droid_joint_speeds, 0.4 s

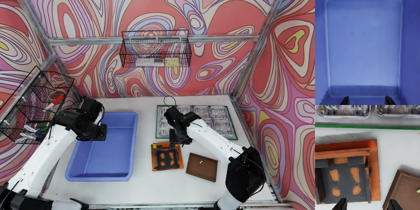R joints 33 96 81 -64 7 34, 303 -137 146, 24 -1 -97, -5 -100 0, 44. L joints -18 81 86 -76 -6 -16, 287 228 236, 33 0 -94, -1 -100 -1, 38. Camera -100 -44 873, 66 1 -75, -1 -100 -3

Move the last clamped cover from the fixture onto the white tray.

[0.02, -0.22, -0.12, -0.06, 0.00, 0.01, 0.52, 0.00, 0.00, 0.00, 0.00, 0.00, 0.00, 0.59]
